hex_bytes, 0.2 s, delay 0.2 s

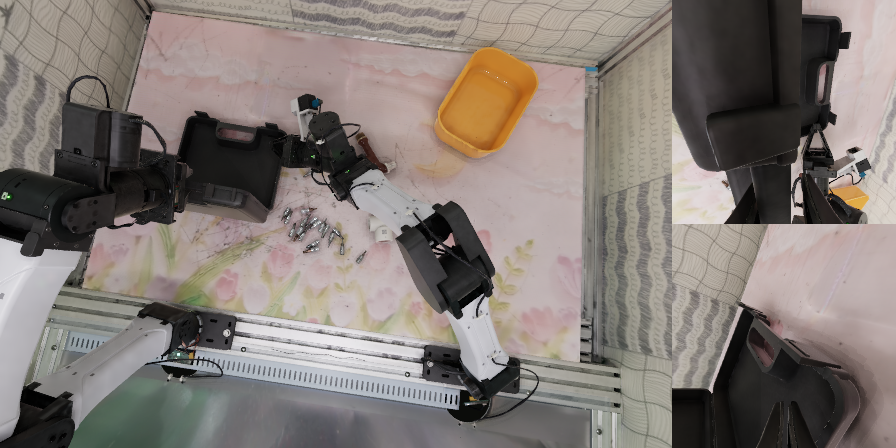R -135 694 299, -83 41 38, 53 79 30, 3. L -255 528 165, 9 92 39, 18 -40 90, 29. Camera 738, 0 99 17, 100 0 0

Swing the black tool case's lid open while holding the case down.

8177D87F6800800800F8380283B82180E817800AD7
